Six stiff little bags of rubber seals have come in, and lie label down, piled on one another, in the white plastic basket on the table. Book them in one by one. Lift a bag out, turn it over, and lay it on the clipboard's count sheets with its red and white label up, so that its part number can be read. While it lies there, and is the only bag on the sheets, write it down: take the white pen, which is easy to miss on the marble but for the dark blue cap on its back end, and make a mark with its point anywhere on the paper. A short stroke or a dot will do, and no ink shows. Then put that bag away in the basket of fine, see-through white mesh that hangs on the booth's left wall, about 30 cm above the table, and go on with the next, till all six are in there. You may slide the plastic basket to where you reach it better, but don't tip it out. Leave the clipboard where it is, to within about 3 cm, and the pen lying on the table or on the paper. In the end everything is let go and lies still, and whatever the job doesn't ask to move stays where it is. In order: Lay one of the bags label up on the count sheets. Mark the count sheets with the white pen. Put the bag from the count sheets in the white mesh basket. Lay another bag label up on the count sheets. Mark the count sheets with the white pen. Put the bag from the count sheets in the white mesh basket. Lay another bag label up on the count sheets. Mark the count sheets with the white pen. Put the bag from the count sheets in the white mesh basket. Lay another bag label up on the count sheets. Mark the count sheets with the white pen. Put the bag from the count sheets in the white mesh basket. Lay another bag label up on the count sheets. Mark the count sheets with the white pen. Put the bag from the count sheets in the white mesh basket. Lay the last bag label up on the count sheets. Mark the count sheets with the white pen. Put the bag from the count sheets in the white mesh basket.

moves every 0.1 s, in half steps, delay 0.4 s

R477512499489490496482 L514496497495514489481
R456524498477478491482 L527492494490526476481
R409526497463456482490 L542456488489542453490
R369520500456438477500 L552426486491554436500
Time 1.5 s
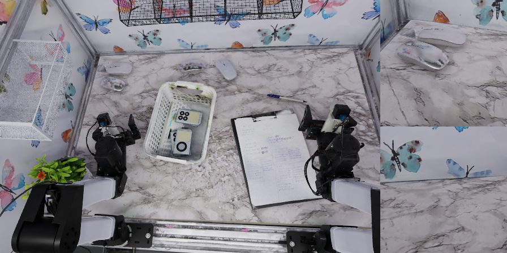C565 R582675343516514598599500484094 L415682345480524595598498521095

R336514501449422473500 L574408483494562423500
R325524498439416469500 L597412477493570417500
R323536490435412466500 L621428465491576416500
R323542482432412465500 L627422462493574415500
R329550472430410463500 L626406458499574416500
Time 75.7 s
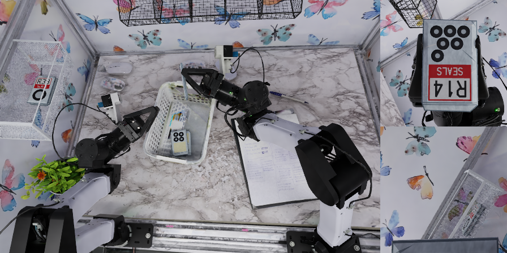C565 R478631352412468534488586550057 L460642331580480557513414451085

R499510502
R499510502
R499508502
R498508500
R498506500
R498506500
R499504502
R498504500
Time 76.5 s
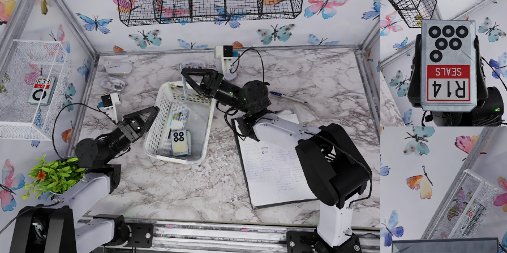C565 R478632352412469535488586549057 L460642331580479557512414451085

R498504500
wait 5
L512504516498496500500
L523506529496492501500
L557502550494492501500
L580486570498492500500
L584470571504494501500
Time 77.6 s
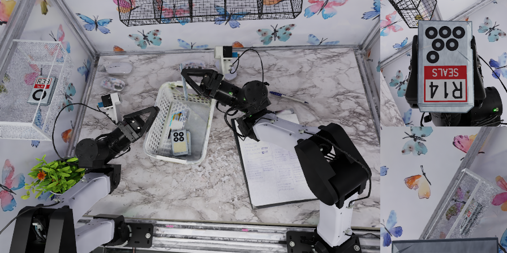C565 R478633352412469535489587549057 L460642331580479557512414451085

L575466565506492501500
L546466549506492499500
L531468536508492498500
L515474527506494499500
L511476520506496499500
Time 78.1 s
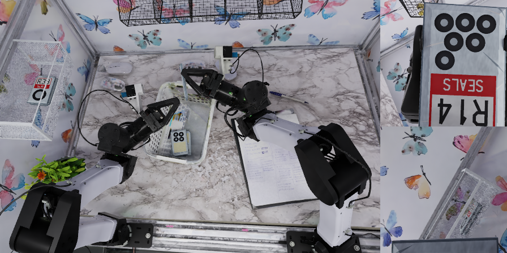C565 R478633352412469535489587549057 L476643338582483555511411455085

L506478515506496499500
L503480512506496499500
L500482510506496501500
L500482510506496501500
L500480510506498499460
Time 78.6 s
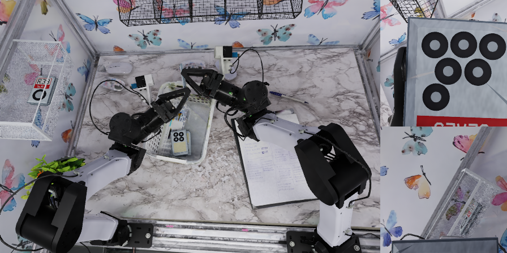C565 R478633352412469535489587548057 L482640343581482555512412455085

L500478510508498498460
L500482508506498499479
R499494496 L497490507504498499489
R499494494 L497490507504496499489
R499496494 L497490507504496499489
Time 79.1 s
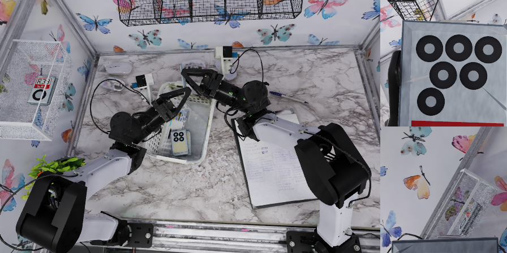C565 R478633352412469535489587548057 L482640343581482556512412454068

R499496494 L497492505
R497496497 L495492505
R497498495502498500520 L495494505
R497498497502498500520 L497494505
R497498497502498500514 L498496500
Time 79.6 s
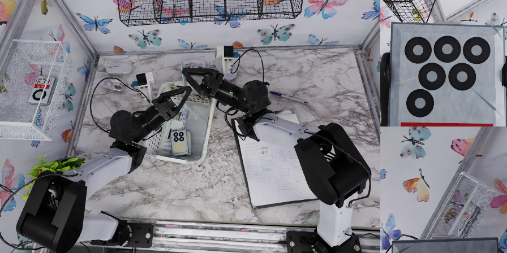C565 R479633353412469536489587548057 L483639343581482555512413453057

R502498501 L501504494
R506496507 L504508491
R506498507 L504508489498506500490
R519502495501500498500 L499512486499508504490
R531506483504496493500 L494516485498508509490
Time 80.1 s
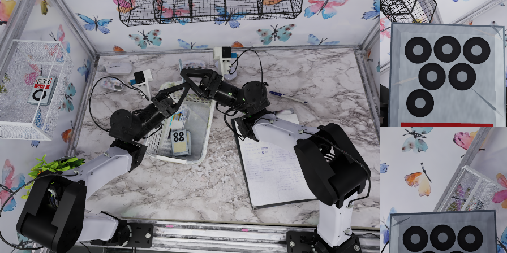C565 R477633352411469534488587549075 L482637345579480558513413452057

R565536479505490476500 L504532472500512527490
R598550481507488459500 L514544464503516540490
R623560492510484444460 L547568446511526563490
R629566497509480434460 L576596437517534580490
R612568494505478435479 L600628434517540592490
R596574490500478436500 L605648430521544598490
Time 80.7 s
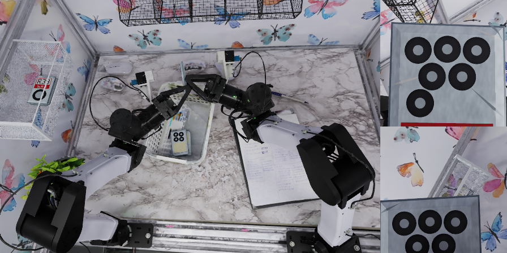C565 R482639350408476531494587548076 L482640344582485555517414451057

R583566485499478443500 L596664435520542602490
R579560479500478447500 L587680441519540607490
R580558475500478447500 L579682443519540608490
R587560476497480445500 L573674442519540608490
R598578479494478438500 L568664441521540606490
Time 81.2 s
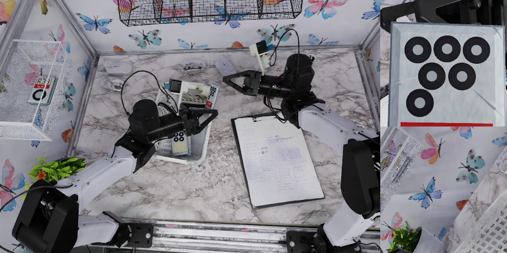C565 R508649356405510528524581554036 L500654333592519536539436434057

R608596479490478430500 L564656442522540604490
R630602484492478420500 L560636449520534588490
R644598485494476413500 L554618457520530576490
R658590490497476408500 L531592472514518550490
R665586496500476405500 L515572486509510531490
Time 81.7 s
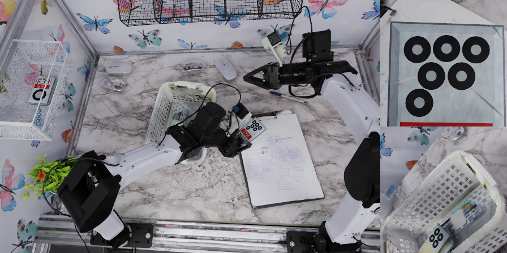C565 R524654360411539523544563564036 L523684322572567518545475414057

R662580499501478407500 L494558493504502518490
R659572504501480409500 L490548500500500510490
R625558500498486429500 L492536500499498506490
R598544496496492446500 L489532496499498506490
R558530486493496469500 L486530493497498507490
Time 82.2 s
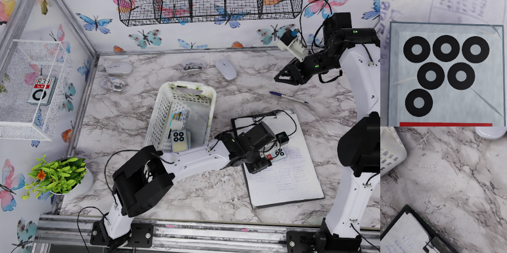C565 R552667369441577523563526573036 L538702314550585515532498405057

R534520486490498482500 L482532492496498509490
R517514486490500492500 L482530492494498510490
R511514485489502496500 L482530492494500510490
R508514480487502499500 L482528492494500510490
R506514480488502501500 L481526490494500510490
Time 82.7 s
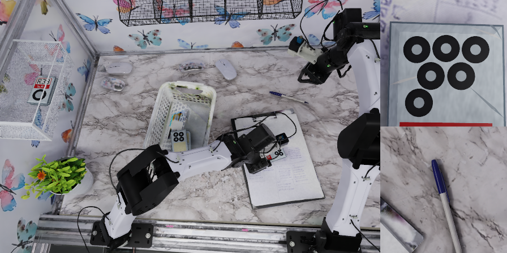C565 R571675372472592525563498578036 L538705315549585517533500405057

R504512483490502500500 L483522490496498507490
R504508489494502499500 L484518491496498507490
R503504493 L488512494497498505490
R499502496 L496504499
hold
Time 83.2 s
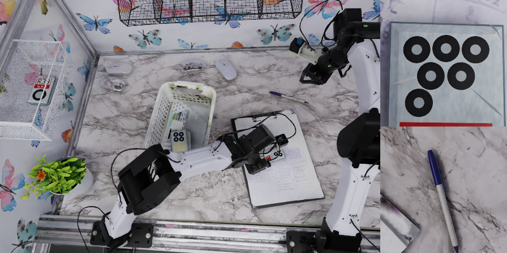C565 R573675371474594523562498578036 L538707315548586517532500405057

hold
hold
hold
hold
hold
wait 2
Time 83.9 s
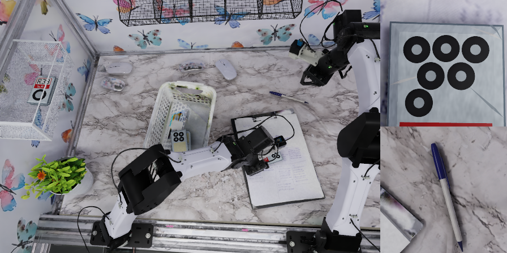C565 R573676370475594522563499578036 L536708314547587516532500405057

hold
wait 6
R498514511507490503500 L498502499499500502529
R495532524512482506500 L498502499499500502529
R493578530515468511500 L498500499499500502520
R491612539520456516500 L497500503
